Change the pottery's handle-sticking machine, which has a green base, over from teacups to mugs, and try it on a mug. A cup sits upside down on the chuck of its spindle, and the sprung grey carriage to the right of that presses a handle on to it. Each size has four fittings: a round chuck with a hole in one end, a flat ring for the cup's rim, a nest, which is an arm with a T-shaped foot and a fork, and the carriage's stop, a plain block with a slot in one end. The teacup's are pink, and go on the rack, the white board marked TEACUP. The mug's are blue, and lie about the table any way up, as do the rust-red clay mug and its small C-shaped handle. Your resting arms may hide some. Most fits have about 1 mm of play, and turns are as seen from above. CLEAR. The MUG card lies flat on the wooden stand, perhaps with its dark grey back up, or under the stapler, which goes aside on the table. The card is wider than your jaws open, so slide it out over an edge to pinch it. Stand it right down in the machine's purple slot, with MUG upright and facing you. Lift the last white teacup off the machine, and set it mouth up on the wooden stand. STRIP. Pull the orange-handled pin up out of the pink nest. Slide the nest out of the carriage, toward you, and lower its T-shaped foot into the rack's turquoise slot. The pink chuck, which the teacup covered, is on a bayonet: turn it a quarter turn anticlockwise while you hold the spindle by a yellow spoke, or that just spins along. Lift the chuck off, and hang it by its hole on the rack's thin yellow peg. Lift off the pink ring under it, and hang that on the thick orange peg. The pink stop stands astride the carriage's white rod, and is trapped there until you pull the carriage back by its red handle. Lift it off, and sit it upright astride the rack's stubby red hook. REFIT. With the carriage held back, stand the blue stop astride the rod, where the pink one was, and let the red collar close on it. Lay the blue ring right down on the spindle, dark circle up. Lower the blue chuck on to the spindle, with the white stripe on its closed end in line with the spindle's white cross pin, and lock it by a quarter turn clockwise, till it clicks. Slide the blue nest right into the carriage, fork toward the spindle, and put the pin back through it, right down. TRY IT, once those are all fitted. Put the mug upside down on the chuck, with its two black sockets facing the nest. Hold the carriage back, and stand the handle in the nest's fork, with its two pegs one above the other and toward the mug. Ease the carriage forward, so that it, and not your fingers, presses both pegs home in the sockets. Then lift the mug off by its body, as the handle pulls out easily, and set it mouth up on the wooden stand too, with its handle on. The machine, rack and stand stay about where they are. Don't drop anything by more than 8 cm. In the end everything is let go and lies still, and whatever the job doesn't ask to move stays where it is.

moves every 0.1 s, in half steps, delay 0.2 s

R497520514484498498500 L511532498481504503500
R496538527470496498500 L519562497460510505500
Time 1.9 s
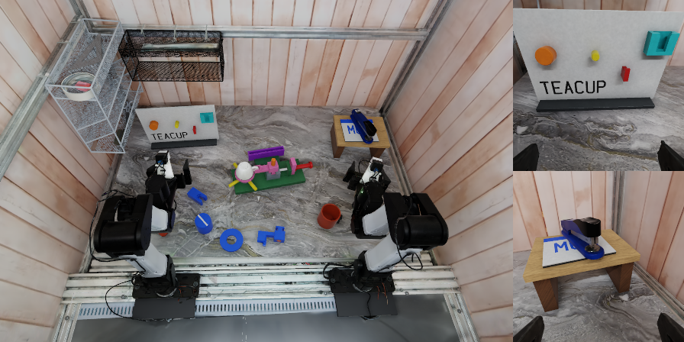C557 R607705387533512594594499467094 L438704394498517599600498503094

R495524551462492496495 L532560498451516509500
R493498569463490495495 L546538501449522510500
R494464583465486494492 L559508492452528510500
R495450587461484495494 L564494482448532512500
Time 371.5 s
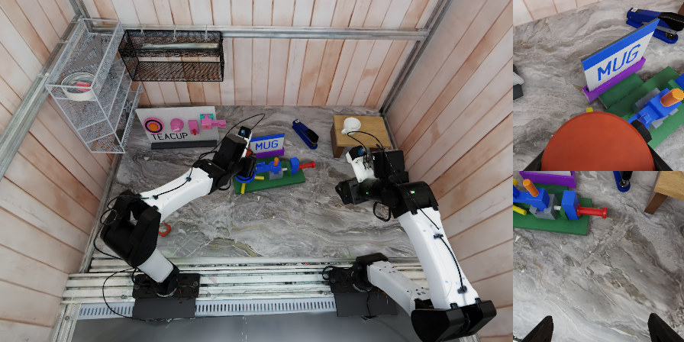C557 R578682355481581555594500533079 L502696393529564572592502461067

L500518500
L500518500
L501520502
L501516502
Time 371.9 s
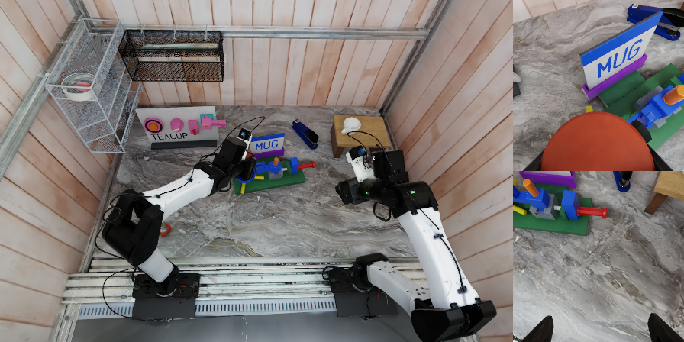C557 R578682355481581555594500533079 L502699393529564572592502461067

L500516500
L500514500
L502518499
L500516500
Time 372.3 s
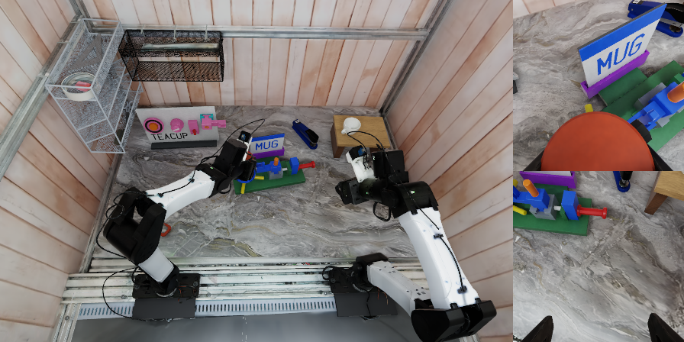C557 R578682355481581555594500533079 L502701393528564571592502461067

L500516500
L500516500
L500520500
L500516500
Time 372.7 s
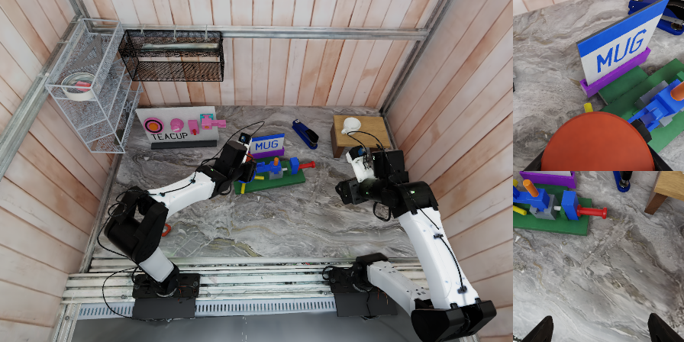C557 R578682355481581555594500533079 L502703393529564572592502461067

L500516500
L500516500
L500520500
L500516500
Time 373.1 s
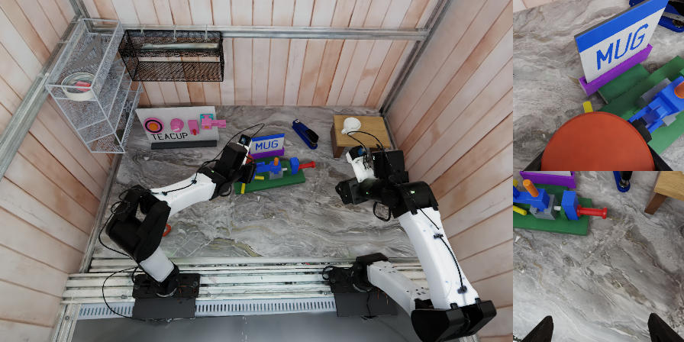C557 R578682355481581555594500533079 L502705393529564572592502461067

L500510500
L500504500
L500504500
L500504500
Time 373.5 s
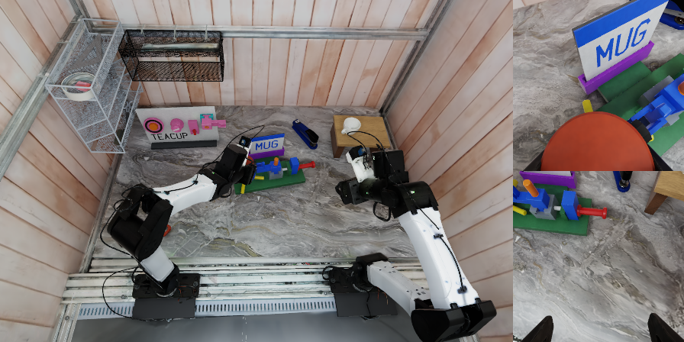C557 R578682355481581555594500533079 L502707393529564572592502461067

L500504500
L499504498
L499504498
L499504498
L499504498
L499504498
L499504498
L499504498
L499504498
L499504498
L499504498
L499504498
L499504498
L499504498
hold
L501504497
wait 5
L499504498498498501514
L499504498498498501514
L499500498498500501510
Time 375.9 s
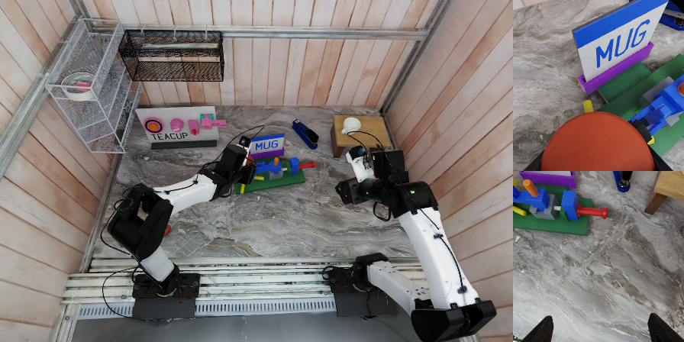C557 R578682355481581555594500533079 L502707393529564572592502461070

L501490502
L502484503
L503484505
R491494534504522521495 L492480484500498500500
